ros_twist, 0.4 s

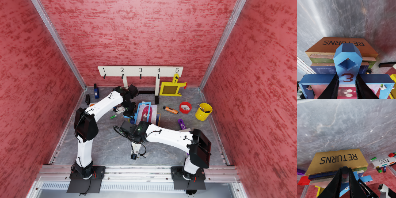R 168 5 138, 29 14 -95, 13 97 19, 14. L 332 47 137, -2 -18 -98, 99 -12 1, 34. Camera -125 -63 881, 63 0 -77, 1 -100 0

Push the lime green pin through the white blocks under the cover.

right_twist: {linear: {x: 0.021, y: -0.001, z: -0.002}, angular: {x: 0.00, y: 0.00, z: 0.00}}
right_gripper: {position: 0.000}
left_twist: {linear: {x: 0.000, y: 0.000, z: 0.000}, angular: {x: 0.00, y: -0.01, z: 0.00}}
left_gripper: {position: 0.000}
